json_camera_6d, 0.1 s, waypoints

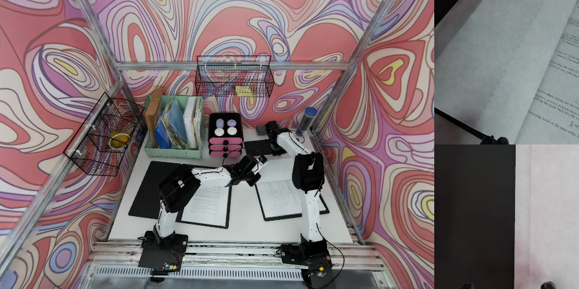R 359 35 1047, 39 31 87, 12 92 -38, 42. L 204 152 910, 64 11 76, 54 65 -54, 2. Camera 891, -2 -63 -77
{"right": {"position": [0.359, 0.035, 1.047], "rotation": [0.914, -0.250, -0.319, 0.117, 0.916, -0.383], "gripper": 0.042}, "left": {"position": [0.204, 0.152, 0.910], "rotation": [0.555, -0.752, -0.355, 0.536, 0.650, -0.539], "gripper": 0.002}}

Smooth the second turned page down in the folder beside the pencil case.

{"right": {"position": [0.361, 0.048, 1.061], "rotation": [0.912, -0.244, -0.329, 0.110, 0.920, -0.377], "gripper": 0.044}, "left": {"position": [0.235, 0.160, 0.931], "rotation": [0.561, -0.760, -0.330, 0.553, 0.640, -0.534], "gripper": 0.002}}
